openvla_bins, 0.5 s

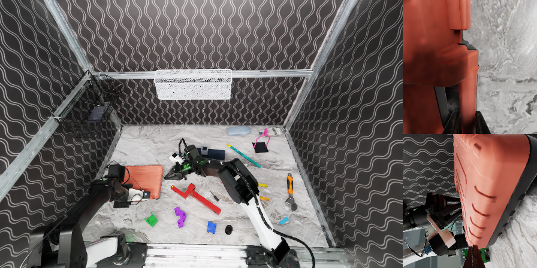R -175 222 870, -91 41 0, 26 58 77, 0. L -342 314 825, 2 51 86, 3 86 -51, 19. Camera 870, -3 -66 -75

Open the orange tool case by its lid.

128 128 128 128 128 128 0 128 127 128 128 128 128 40
